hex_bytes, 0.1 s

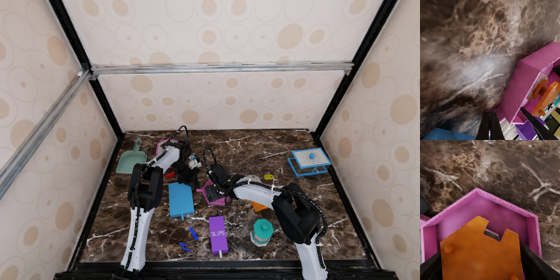R 29 880 486, -17 88 44, 93 0 36, 82. L -67 888 515, 52 82 -25, 80 -57 -19, 0. Camera 907, -1 74 67, 100 1 0

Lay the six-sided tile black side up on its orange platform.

7FC7FF8068008008001E97FD8037FD800800800FFF
